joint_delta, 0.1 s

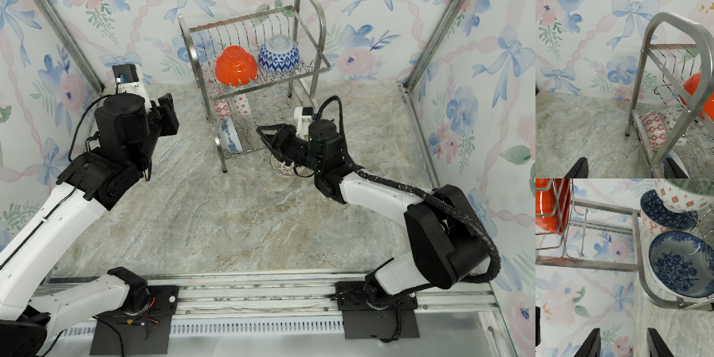R joints 31 87 45 30 -21 74, 364 -22 216, 61 77 -20, 4 -28 -96, 34. L joints -27 63 64 -17 -28 -15, 357 206 348, 96 1 -27, 5 -99 12, 53. Camera -105 -19 836, 48 -2 -88, -2 -100 1

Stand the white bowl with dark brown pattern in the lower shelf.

R525472493399575377499 L500500500500500500501
